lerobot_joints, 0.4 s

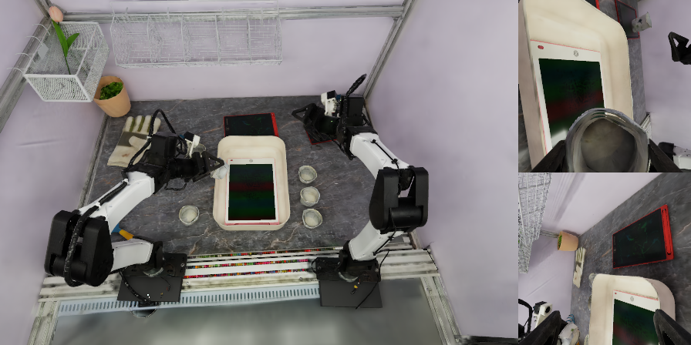R joints 5 95 67 -7 -43 41, 438 -150 217, 54 73 -42, 9 -55 -83, 85. L joints -13 69 38 -13 39 -39, 280 127 161, 38 -75 -54, -6 -60 80, 61. Camera -171 -7 916, 50 -1 -87, 2 -100 2
{"right_j1.pos": 5.5, "right_j2.pos": 95.0, "right_j3.pos": 67.5, "right_j4.pos": -7.5, "right_j5.pos": -42.7, "right_j6.pos": 40.9, "right_grip.pos": 92, "left_j1.pos": -12.9, "left_j2.pos": 68.9, "left_j3.pos": 38.1, "left_j4.pos": -13.2, "left_j5.pos": 39.4, "left_j6.pos": -38.6, "left_grip.pos": 66}

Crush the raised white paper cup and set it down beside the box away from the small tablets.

{"right_j1.pos": -0.1, "right_j2.pos": 101.7, "right_j3.pos": 78.9, "right_j4.pos": -26.2, "right_j5.pos": -29.1, "right_j6.pos": 26.6, "right_grip.pos": 98, "left_j1.pos": -10.0, "left_j2.pos": 65.2, "left_j3.pos": 39.7, "left_j4.pos": -26.2, "left_j5.pos": 24.0, "left_j6.pos": -24.0, "left_grip.pos": 62}
